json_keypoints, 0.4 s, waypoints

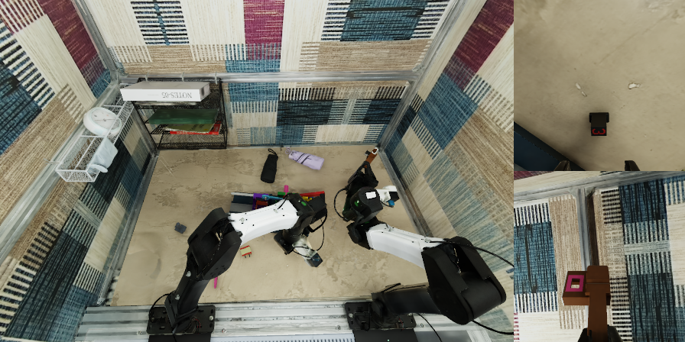R 388 -294 268, 89 -44 12, 18 9 -98, 12. L 204 -41 71, 0 0 -100, -63 78 0, 35. Camera -109 69 863, 63 0 -78, -2 -100 -1
{"right": {"points": [281.9, -240.4, 252.8, 385.5, -295.2, 283.2, 391.3, -292.3, 252.1]}, "left": {"points": [204.4, -41.1, 191.4, 186.8, -19.6, 71.5, 221.6, -62.4, 71.4]}}

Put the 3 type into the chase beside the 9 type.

{"right": {"points": [281.9, -240.3, 252.9, 386.1, -294.7, 280.3, 390.8, -292.4, 254.9]}, "left": {"points": [206.9, -40.9, 164.1, 190.1, -21.0, 43.8, 226.1, -62.9, 44.5]}}
